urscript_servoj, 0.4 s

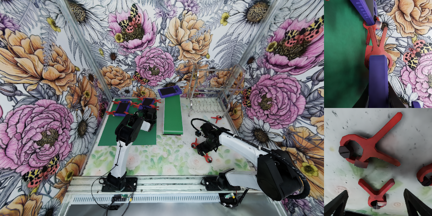R joints 18 79 41 -52 0 -9, 190 -242 43, 0 1 -100, 44 -90 0, 92. L joints -24 132 68 46 -48 -94, 543 205 73, 88 43 -20, 25 -6 97, 22. Camera -65 58 796, 65 -1 -76, -1 -100 0
servoj([0.3133, 1.3738, 0.7236, -0.9119, -0.0066, -0.1503]) # right
rq_move(2) # right
servoj([-0.4120, 2.3116, 1.1925, 0.8091, -0.8297, -1.6474]) # left
rq_move(195) # left

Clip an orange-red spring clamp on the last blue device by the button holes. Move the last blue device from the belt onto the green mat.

servoj([0.3133, 1.3738, 0.7236, -0.9150, -0.0065, -0.1503]) # right
rq_move(1) # right
servoj([-0.4097, 2.3592, 1.2013, 0.8962, -0.8693, -1.6583]) # left
rq_move(255) # left
